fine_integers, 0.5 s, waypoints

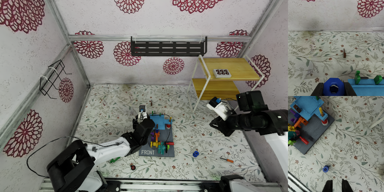R 227 -229 285, 41 32 -86, 62 -78 0, 15. L 341 91 178, 95 -4 -32, -4 -100 2, 24. Camera -74 76 833, 65 2 -76, 2 -100 -1
22749,-22950,28549,-27076,-9418,-7570,1544,34104,9099,17766,25237,-315,18120,2388

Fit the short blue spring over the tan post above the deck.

22724,-22945,28546,-27073,-9420,-7567,1498,34417,8868,18379,24466,37,18797,0
